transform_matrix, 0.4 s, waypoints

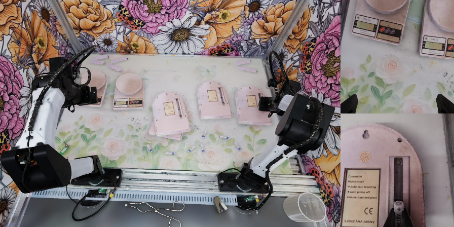R 377 -449 48, 57 -1 -82, -3 -100 -1, 9. L 266 362 194, 40 8 -91, 21 -98 0, 93. Camera -167 -12 842, 51 2 -86, 4 -100 0
right matrix: 0.821 -0.035 0.570 0.377 -0.036 -0.999 -0.009 -0.449 0.569 -0.013 -0.822 0.048; gripper: 0.009
left matrix: 0.894 0.206 0.399 0.266 0.188 -0.979 0.082 0.362 0.407 0.002 -0.913 0.194; gripper: 0.093

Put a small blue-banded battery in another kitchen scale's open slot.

right matrix: 0.827 -0.035 0.561 0.375 -0.036 -0.999 -0.009 -0.448 0.561 -0.013 -0.828 0.066; gripper: 0.024
left matrix: 0.894 0.205 0.399 0.266 0.187 -0.979 0.082 0.362 0.407 0.001 -0.913 0.194
